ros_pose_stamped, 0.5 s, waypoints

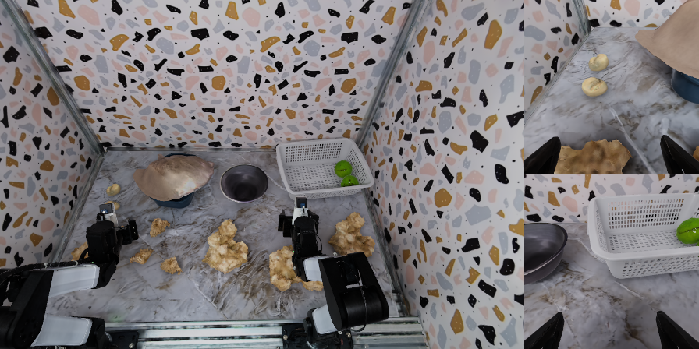R 367 -276 101, 93 -3 -36, -3 -100 1, 81. L 350 330 87, 86 27 -43, 25 -96 -11, 90. Camera -130 -106 930, 63 -6 -78, -5 -100 4
right_pose: {position: {x: 0.3670, y: -0.2762, z: 0.1009}, orientation: {x: 0.824, y: -0.012, z: 0.566, w: 0.011}}
right_gripper: {position: 0.0813}
left_pose: {position: {x: 0.3501, y: 0.3304, z: 0.0867}, orientation: {x: -0.842, y: -0.078, z: -0.521, w: 0.112}}
left_gripper: {position: 0.0904}

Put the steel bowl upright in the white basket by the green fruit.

right_pose: {position: {x: 0.4113, y: -0.1787, z: 0.1095}, orientation: {x: 0.860, y: -0.322, z: 0.391, w: -0.057}}
right_gripper: {position: 0.0539}
